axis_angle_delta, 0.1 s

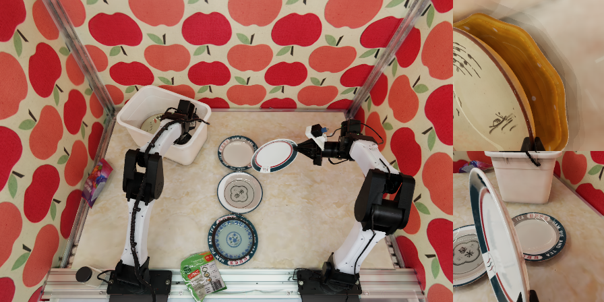R 418 -226 178, 28 90 -34, 95 -30 0, 4. L 543 247 59, 38 32 -87, -51 -71 -48, 5. Camera -86 37 946, 54 -1 -84, 0 -100 1

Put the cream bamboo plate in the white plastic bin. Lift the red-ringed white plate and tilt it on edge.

right position: 0.4 1.1 2.0; rotation: -0.04 -0.97 0.25 9.6; gripper: 0.0
left position: -0.3 0.0 -0.1; rotation: -0.02 0.96 -0.27 0.8; gripper: 0.0
